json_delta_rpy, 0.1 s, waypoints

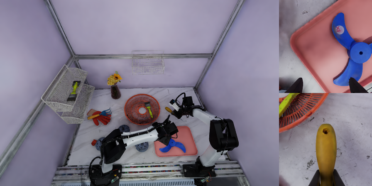R 399 -201 69, 40 42 -82, 71 -71 -2, 20. L 187 -70 97, 28 -19 -94, -54 -84 1, 68. Camera -109 88 906, 66 -1 -75, -1 -100 0

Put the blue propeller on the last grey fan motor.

{"right": {"position": {"x": 46.1, "y": -34.7, "z": -22.0}, "rotation": {"roll": 1.6, "pitch": -1.7, "yaw": -2.5}, "grip": 0.00}, "left": {"position": {"x": -13.6, "y": -58.0, "z": -17.9}, "rotation": {"roll": 1.0, "pitch": -0.7, "yaw": 1.4}, "grip": 0.73}}
